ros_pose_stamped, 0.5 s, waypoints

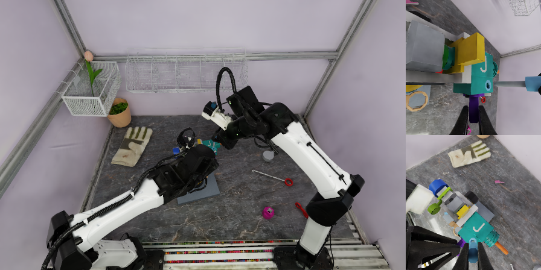R 317 13 342, 34 55 -76, 84 -55 -3, 12. L 275 29 273, 72 -40 -56, 18 -68 72, 10. Camera -110 67 878, 63 -2 -77, -2 -100 0
right_pose: {position: {x: 0.3168, y: 0.0134, z: 0.3419}, orientation: {x: -0.828, y: -0.441, z: -0.297, w: 0.175}}
right_gripper: {position: 0.0124}
left_pose: {position: {x: 0.2753, y: 0.0287, z: 0.2735}, orientation: {x: 0.852, y: 0.234, z: 0.333, w: 0.328}}
left_gripper: {position: 0.0105}

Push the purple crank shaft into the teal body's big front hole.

right_pose: {position: {x: 0.3154, y: 0.0153, z: 0.3386}, orientation: {x: -0.829, y: -0.446, z: -0.288, w: 0.176}}
right_gripper: {position: 0.0000}
left_pose: {position: {x: 0.2771, y: 0.0296, z: 0.2744}, orientation: {x: 0.848, y: 0.241, z: 0.335, w: 0.332}}
left_gripper: {position: 0.0000}
